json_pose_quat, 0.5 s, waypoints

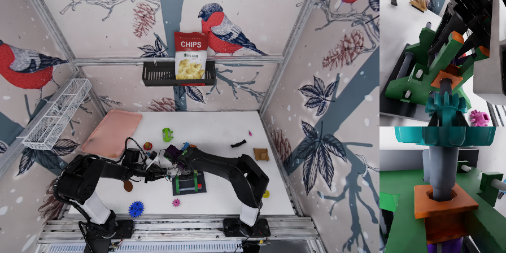R 239 -34 83, 25 3 -97, 96 9 25, 36. L 230 75 83, -7 -97 -25, -88 -6 48, 18. Camera -127 -58 881, 64 0 -77, -1 -100 -1
{"right": {"position": [0.239, -0.034, 0.083], "rotation": [0.083, 0.666, 0.735, 0.093], "gripper": 0.036}, "left": {"position": [0.230, 0.075, 0.083], "rotation": [0.540, 0.667, -0.422, 0.290], "gripper": 0.018}}

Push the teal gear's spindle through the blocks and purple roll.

{"right": {"position": [0.240, -0.035, 0.083], "rotation": [0.086, 0.666, 0.735, 0.094], "gripper": 0.035}, "left": {"position": [0.231, 0.062, 0.084], "rotation": [0.543, 0.667, -0.418, 0.293], "gripper": 0.000}}
